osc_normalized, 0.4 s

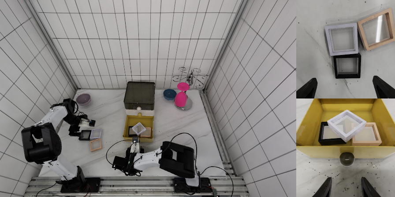R 194 9 47, 79 -3 -61, -5 -100 0, 50. L 301 355 91, 3 -16 -99, -100 4 -4, 91. Camera -127 -62 902, 65 0 -76, 0 -100 0

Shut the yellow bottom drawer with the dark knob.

[0.000, 0.000, 0.000, 0.000, 0.000, 0.000, -0.09, 0.015, 0.060, -0.100, -0.001, 0.005, 0.004, -1.00]
